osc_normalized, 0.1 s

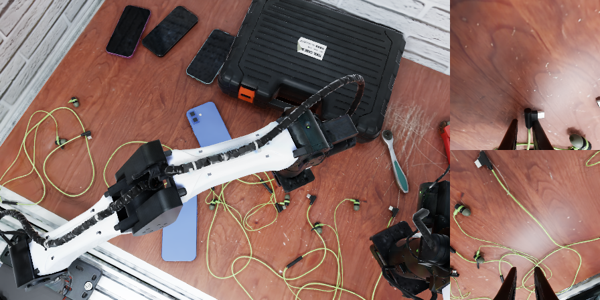R 279 -266 100, 2 -3 -100, -64 -77 1, 22. L 377 -45 13, 5 -2 -100, -65 -76 -1, 18. Camera 149 1 758, 28 12 -95, 42 -91 1

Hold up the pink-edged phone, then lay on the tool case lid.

[0.000, 0.000, 0.000, 0.000, 0.000, 0.000, 0.56, 0.003, 0.004, 0.112, 0.000, 0.000, 0.000, 0.62]
